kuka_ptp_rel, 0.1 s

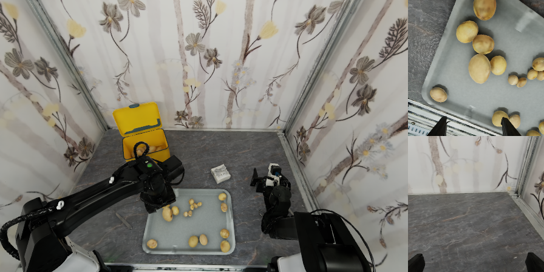R joints -2 87 12 67 4 0, 366 -327 131, 98 -10 -15, -10 -100 1, 95. L joints -44 94 80 -77 2 -74, 207 105 143, -2 1 -100, 48 -87 -2, 51. Camera -44 -50 803, 68 0 -73, 1 -100 1

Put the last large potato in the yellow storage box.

R: GRIP(94.8)
L: PTP_REL {A1 -0.48, A2 -0.09, A3 -1.66, A4 1.75, A5 -0.02, A6 -0.57}
L: GRIP(51.5)
